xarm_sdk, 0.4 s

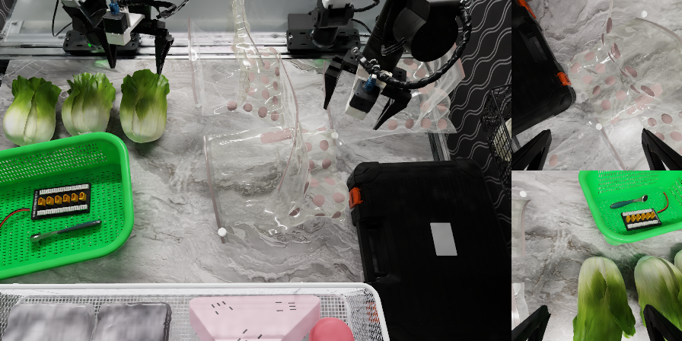R 213 -129 177, 72 -13 -68, -11 -99 7, 92. L 355 290 218, 41 -23 -88, -44 -90 3, 92. Camera 677 113 716, -38 0 -92, 1 100 0
right.set_servo_cartesian([212.9, -129.5, 176.7, 173.8, -46.4, -1.9])
right.set_gripper_position(840)
left.set_servo_cartesian([355.5, 290.0, 217.7, 178.2, -28.2, -25.1])
left.set_gripper_position(842)

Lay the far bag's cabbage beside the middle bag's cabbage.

finish()
